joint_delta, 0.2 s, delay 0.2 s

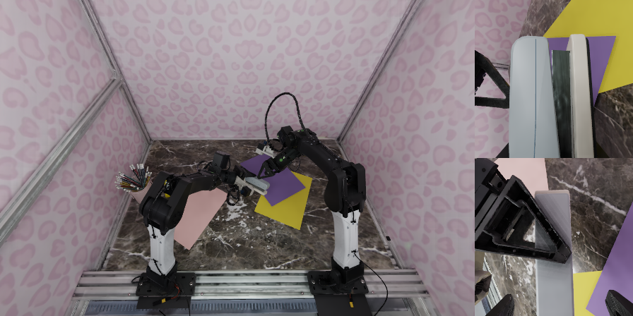R joints 17 125 113 -74 -40 -24, 385 -64 146, -15 64 -75, 64 -52 -57, 72. L joints -26 113 67 5 45 100, 383 -11 102, 17 -87 -46, -47 35 -81, 52. Camera -114 64 847, 65 -2 -76, -1 -100 1

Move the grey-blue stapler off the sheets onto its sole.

R510491473536504516499 L500502501493496501460
